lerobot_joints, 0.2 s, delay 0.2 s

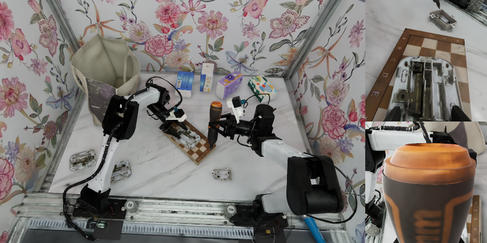R joints 6 81 33 30 -68 12, 296 -115 192, 26 96 -11, 84 -28 -47, 39. L joints -22 144 113 -80 61 108, 330 8 49, -49 -73 -47, -85 52 9, 53. Camera -150 -14 859, 55 2 -83, 4 -100 0
{"right_j1.pos": 5.6, "right_j2.pos": 80.6, "right_j3.pos": 32.8, "right_j4.pos": 30.3, "right_j5.pos": -68.3, "right_j6.pos": 11.9, "right_grip.pos": 41, "left_j1.pos": -22.4, "left_j2.pos": 144.2, "left_j3.pos": 113.2, "left_j4.pos": -79.9, "left_j5.pos": 60.7, "left_j6.pos": 108.2, "left_grip.pos": 55}

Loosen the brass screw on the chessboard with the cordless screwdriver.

{"right_j1.pos": -3.2, "right_j2.pos": 62.0, "right_j3.pos": 31.8, "right_j4.pos": -12.5, "right_j5.pos": -44.0, "right_j6.pos": 30.4, "right_grip.pos": 0, "left_j1.pos": -31.3, "left_j2.pos": 135.6, "left_j3.pos": 120.5, "left_j4.pos": -80.7, "left_j5.pos": 36.2, "left_j6.pos": 55.2, "left_grip.pos": 20}
